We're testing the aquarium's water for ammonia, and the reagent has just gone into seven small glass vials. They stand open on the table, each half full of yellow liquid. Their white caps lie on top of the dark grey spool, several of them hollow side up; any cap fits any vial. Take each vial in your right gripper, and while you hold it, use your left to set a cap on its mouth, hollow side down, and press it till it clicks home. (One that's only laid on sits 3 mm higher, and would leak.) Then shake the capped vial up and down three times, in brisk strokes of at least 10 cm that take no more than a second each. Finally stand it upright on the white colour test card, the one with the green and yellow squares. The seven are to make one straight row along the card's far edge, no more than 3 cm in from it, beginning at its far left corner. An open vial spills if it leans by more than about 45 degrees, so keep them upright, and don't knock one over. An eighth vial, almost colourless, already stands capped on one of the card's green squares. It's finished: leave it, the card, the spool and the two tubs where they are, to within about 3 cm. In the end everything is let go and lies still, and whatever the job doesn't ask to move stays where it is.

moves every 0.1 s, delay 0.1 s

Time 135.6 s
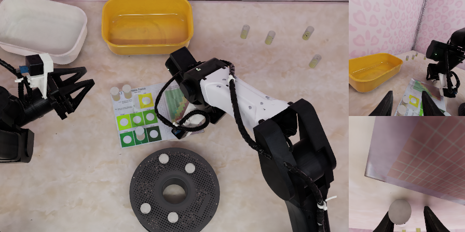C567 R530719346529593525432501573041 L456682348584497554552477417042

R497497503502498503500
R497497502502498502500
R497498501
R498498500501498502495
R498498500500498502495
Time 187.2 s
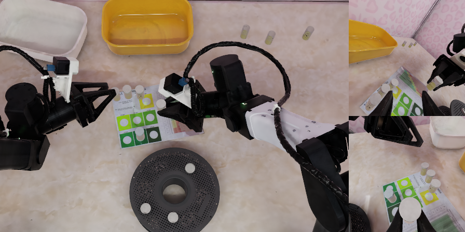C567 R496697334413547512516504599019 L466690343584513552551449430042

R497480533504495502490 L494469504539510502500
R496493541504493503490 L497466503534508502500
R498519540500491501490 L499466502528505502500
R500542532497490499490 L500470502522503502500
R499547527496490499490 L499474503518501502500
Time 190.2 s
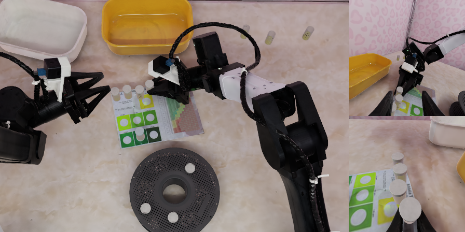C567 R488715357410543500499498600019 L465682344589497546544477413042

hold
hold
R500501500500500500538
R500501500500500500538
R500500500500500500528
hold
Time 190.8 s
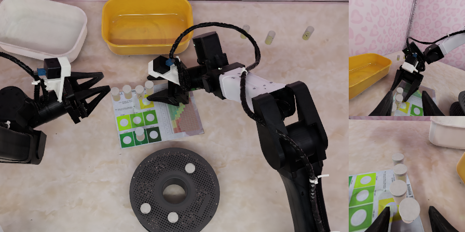C567 R487715357410543500499498600055 L465682344589497546544477413042

R503493500
R506486500
R510473498
R513461498
R516450494501504499486
R518442491502506498486
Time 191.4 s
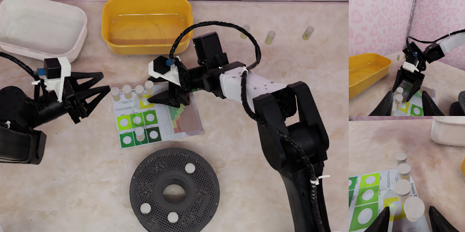C567 R488712355410544498498501600049 L465682344589497546544477413042

R520450481501510495493
R522463475499514492500
R523478470497517490500
R522483472498518489500
R518482473499518490500
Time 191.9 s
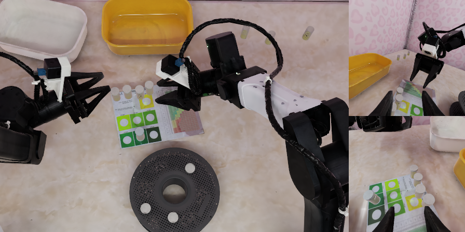C567 R495698343413550507510505599042 L465682344589497546544477413042

R518481473500519490500
R519482473501519490500
R520484473501520490500
R521487473500520489500
R522489473500520489500
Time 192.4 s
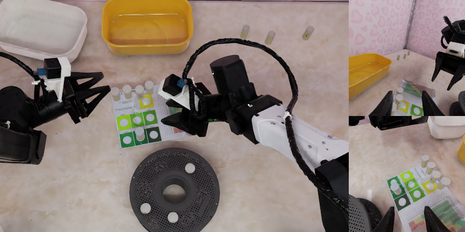C567 R500692326423560520529506595042 L465682344589497546544477413042

R523491472499521489500
R525495470498521489500
R526498468497521488500
R527500468497522488500
R528502470497521488500
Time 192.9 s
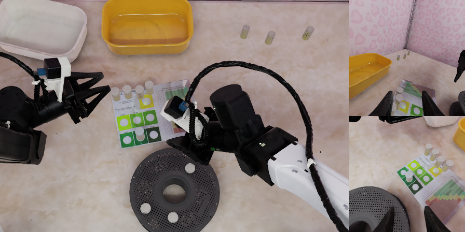C567 R504688313432567530544505590042 L465682344589497546544477413042

R528505473498520489500
R526506483498518490500
R524508487499516491500
R522508490500515492500
R520507490500513493500
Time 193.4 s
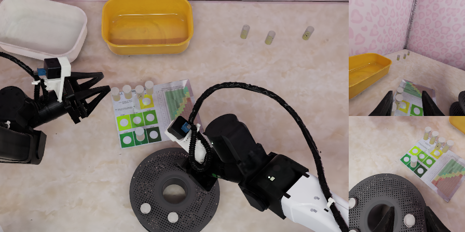C567 R508689302444575536558504582042 L465682344589497546544477413042

R518505493501511494500
R517505496502510495500
R516506497502509495500
R515507498502508495500
R513506500503508496500
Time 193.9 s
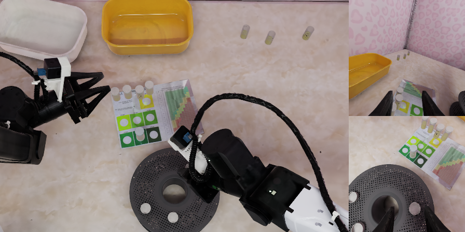C567 R510691299449578538563503578042 L465682344589497546544477413042

R512507502503507497500
R512508503503506497500
R510504505504505498500
R508501506505504499500
R507499506505504499500
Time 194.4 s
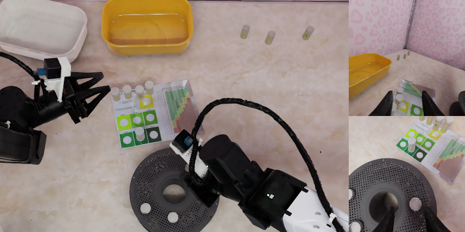C567 R511693298452579538565503576042 L465682344589497546544477413042

R507499506505504499500
R507498506505504499500
R507498506505503499500
R505497505504503500500
R503496504503502500500
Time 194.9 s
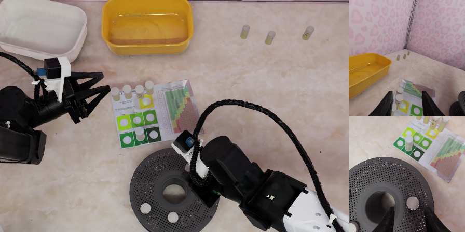C567 R512694298453579540566501575042 L465682344589497546544477413042

R502497503
hold
hold
hold
hold
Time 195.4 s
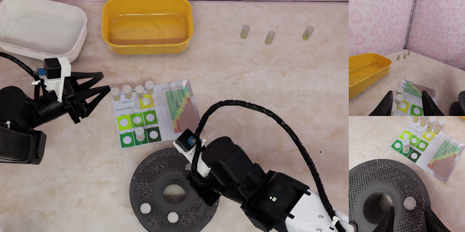C567 R513693299454578542567499574042 L465682344589497546544477413042

R499506503
R498511506
R498515506
R498519505
R499517504
R499514503
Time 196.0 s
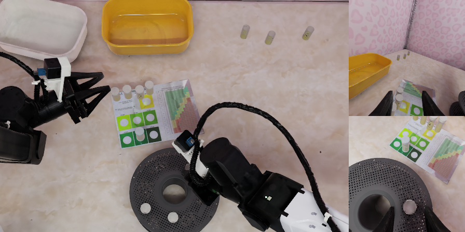C567 R512697300454578542567499574042 L465682344589497546544477413042

R498511503
R498510503
R499510502
R500509501
R500508501
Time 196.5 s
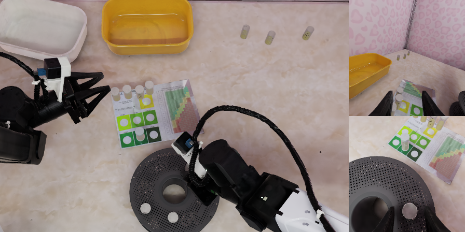C567 R512700300453577543567499574042 L465682344589497546544477413042

R500507501
R500507501498499499494
R501507501498499499494
R501507500498499499493
R500506500
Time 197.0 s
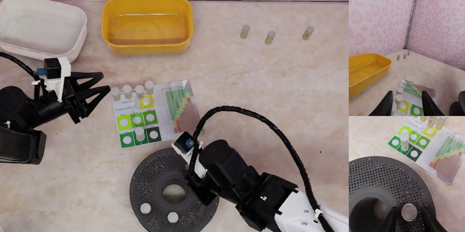C567 R512700301453577543568500574035 L465682344589497546544477413042

R500505499499499499495
R500504499
R500502500500499500468
R500501500500500500469
R500501500500500500479
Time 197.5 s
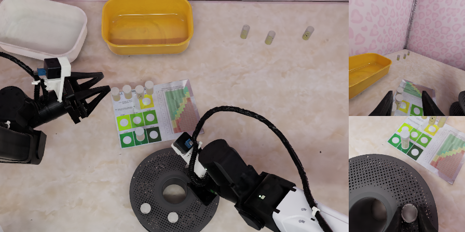C567 R512701301453578542567500574022 L465682344589497546544477413042

R500501500500500500479
R500493499500500500479
R501485499
R496476506496502502490
R490467513492505505490
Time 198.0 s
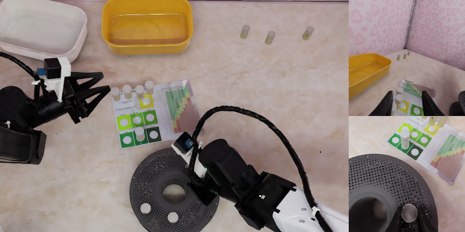C567 R512701301454579541567501574022 L465682344589497546544477413042

R481465523490507509490
R478473524487508510490
R478483523484508509490
R477484523483508510490
R475481525484508511490
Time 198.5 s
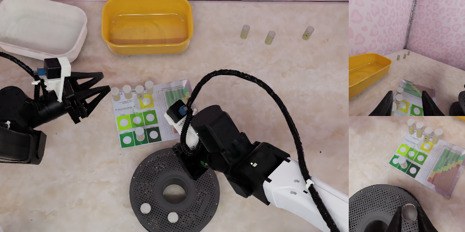C567 R504691313449578536572516567022 L465682344589497546544477413042

R474481525484508512490
R474481525484508512490
R474482524484509512490
R474482525484509512490
R474482525484509512490
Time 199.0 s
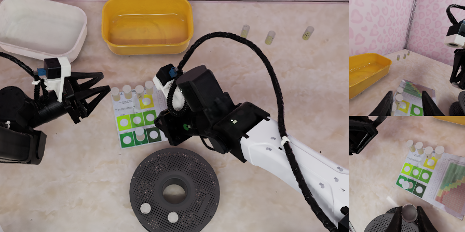C567 R493686327441575529575538554022 L465682344589497546544477413042

R474482526483509512490
R474482525483509511490
R474482525483508511490
R474482524483508511490
R476483523483508511490
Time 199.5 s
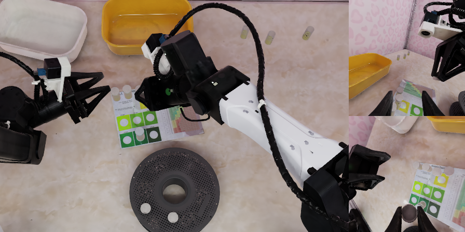C567 R482681340434571523573556539022 L465682344589497546544477413042

R479485519484508510490
R485488512486506508490
R488488509488505506490
R489488508489504506490
R490489507491503505490
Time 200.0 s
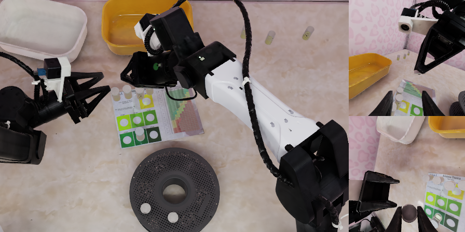C567 R476678347429568520571566527022 L465682344589497546544477413042

R492491505492503504490
R494492504493503503490
R495492503494502503490
R495491503495502503490
R495491503495502503490
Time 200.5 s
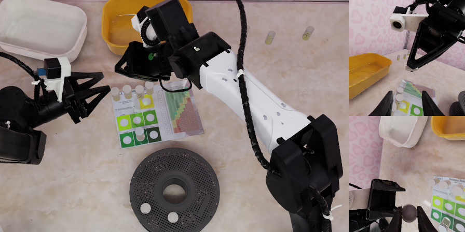C567 R474677349427566519569570521022 L465682344589497546544477413042

R494491504495502503490
R494491504495502503490
R496493503495501503490
R498494500496501502490
R499494499497501501490
